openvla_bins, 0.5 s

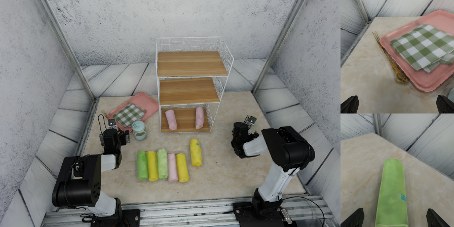R 439 87 930, 61 -33 72, 77 47 -43, 76. L -295 104 889, -26 -37 89, 97 -12 23, 93. Camera 830, 0 -64 -76

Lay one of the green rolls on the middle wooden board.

139 134 157 133 130 126 210 128 128 128 128 128 128 254
